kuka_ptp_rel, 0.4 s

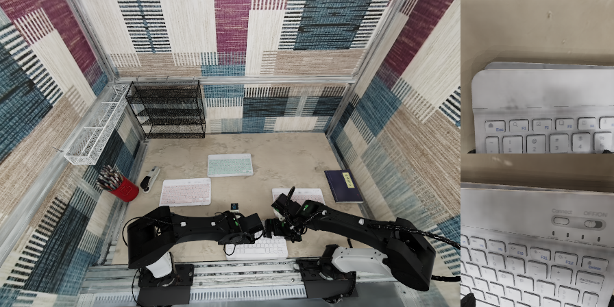R joints 47 70 35 -44 -13 50, 119 -127 49, -6 29 -95, -6 -95 -29, 93. L joints -71 93 52 -39 -11 -69, 128 33 39, 22 -9 -97, -3 -100 9, 93. Camera -114 66 884, 63 -2 -78, -3 -100 0

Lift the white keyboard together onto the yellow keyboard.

R: PTP_REL {A1 -2.95, A2 -0.83, A3 -4.50, A4 2.82, A5 -0.87, A6 -2.89}
L: PTP_REL {A1 1.29, A2 -1.19, A3 -5.36, A4 4.48, A5 0.42, A6 1.37}
L: GRIP(93.2)
